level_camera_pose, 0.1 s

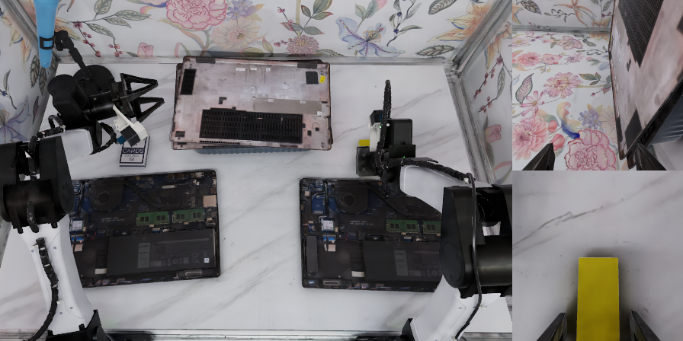R 280 847 442, -2 83 56, 100 -1 4, 47. L -231 725 544, 95 0 31, 0 100 -1, 63. Camera 862, 0 90 43, 100 0 0
R570712360498583556600499504047 L442681386595500531500600499063

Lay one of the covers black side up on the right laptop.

R570710361498582557600499504049 L442681386595500531500600499062
